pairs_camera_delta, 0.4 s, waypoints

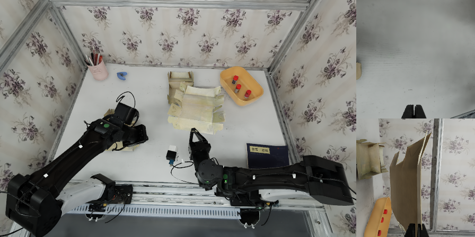R 57 48 676, -20 -84 50, 0 -51 -86, 2. L -137 84 784, 41 22 89, 89 -30 -34, 0. Camera 832, 1 -51 -86

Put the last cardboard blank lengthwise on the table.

R: position x=-17 y=+90 z=+39 rotation rx=-1.6 ry=-4.3 rz=-7.4 grip=-1
